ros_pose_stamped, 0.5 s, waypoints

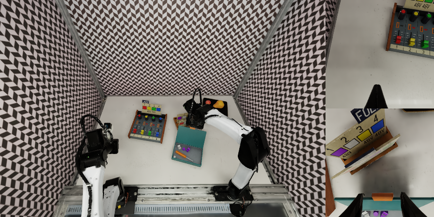R 359 -126 136, 37 -8 -93, -29 -96 -4, 53. L 214 335 187, 65 1 -76, 0 -100 -1, 0. Camera -123 71 879, 64 0 -77, -1 -100 0
right_pose: {position: {x: 0.3591, y: -0.1262, z: 0.1364}, orientation: {x: 0.971, y: -0.146, z: 0.190, w: 0.010}}
right_gripper: {position: 0.0533}
left_pose: {position: {x: 0.2138, y: 0.3348, z: 0.1873}, orientation: {x: -0.938, y: 0.000, z: -0.347, w: 0.003}}
left_gripper: {position: 0.0000}

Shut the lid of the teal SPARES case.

right_pose: {position: {x: 0.3553, y: -0.1262, z: 0.1200}, orientation: {x: 0.977, y: -0.131, z: 0.169, w: 0.019}}
right_gripper: {position: 0.0535}
left_pose: {position: {x: 0.2137, y: 0.3353, z: 0.1875}, orientation: {x: -0.938, y: -0.001, z: -0.346, w: 0.004}}
